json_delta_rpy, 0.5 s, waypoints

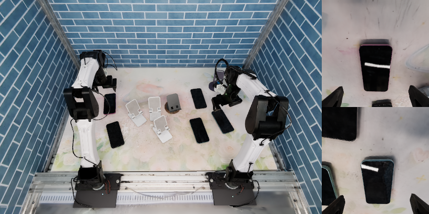R 361 -322 89, 0 1 -100, 31 -95 -1, 92. L 474 329 94, 1 1 -100, 13 -99 0, 93. Camera -132 21 854, 54 -1 -84, -1 -100 0

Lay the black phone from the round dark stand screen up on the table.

{"right": {"position": {"x": 0.9, "y": -0.2, "z": 5.7}, "rotation": {"roll": -0.5, "pitch": -0.8, "yaw": -0.1}, "grip": 1.00}, "left": {"position": {"x": 0.2, "y": 0.0, "z": 0.3}, "rotation": {"roll": -0.1, "pitch": 0.1, "yaw": 0.1}, "grip": 1.00}}
